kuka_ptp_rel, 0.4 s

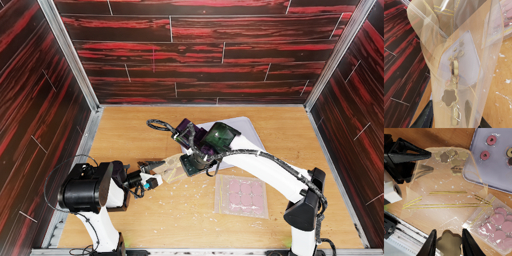R joints 56 110 117 -77 5 28, 242 51 231, 24 22 -95, 48 -87 -9, 29. L joints 2 105 17 75 63 61, 309 164 107, 47 -88 -10, -61 -24 -76, 36. Camera -126 52 899, 63 0 -78, 0 -100 0

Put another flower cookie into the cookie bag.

R: PTP_REL {A1 -1.05, A2 2.22, A3 -1.90, A4 4.82, A5 -0.84, A6 -1.52}
R: GRIP(26.2)
L: GRIP(32.2)
